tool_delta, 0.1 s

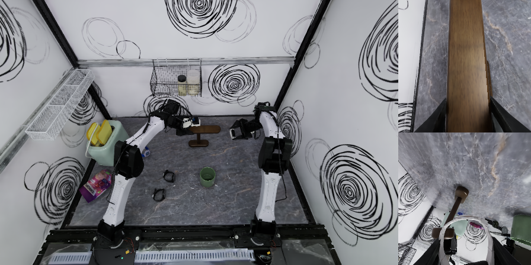R 187 736 615, -70 70 15, 18 37 -91, 59. L -46 737 646, 65 71 26, 1 33 -94, 46. Camera 882, 0 76 65, 100 0 0

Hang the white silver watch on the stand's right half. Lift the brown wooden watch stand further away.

R501470505509497520496 L499500502499500498454
